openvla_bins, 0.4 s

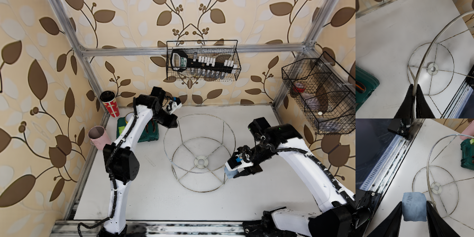R 213 199 687, -58 62 53, -37 -78 51, 43. L -13 33 882, 54 41 74, 69 28 -67, 4. Camera 879, -4 -66 -75

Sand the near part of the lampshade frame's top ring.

128 128 128 128 129 128 0 128 129 128 128 129 129 0
